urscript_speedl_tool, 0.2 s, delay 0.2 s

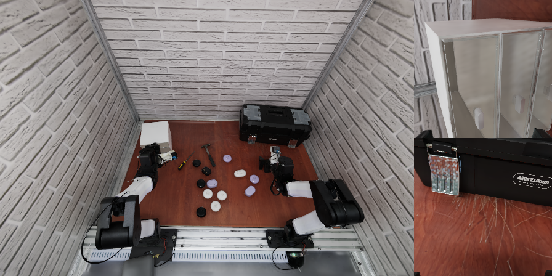R 364 798 505, -4 42 91, 100 -5 6, 88. L -262 743 509, -13 43 90, 6 91 -42, 72. Camera 877, 1 78 63, 100 -2 0

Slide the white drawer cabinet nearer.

speedl(in_tool([0.000, 0.000, 0.000, 0.00, 0.00, 0.00]), a=5) # right
rq_move(0) # right
speedl(in_tool([-0.006, 0.001, 0.016, 0.04, -0.02, 0.00]), a=5) # left
rq_move(45) # left
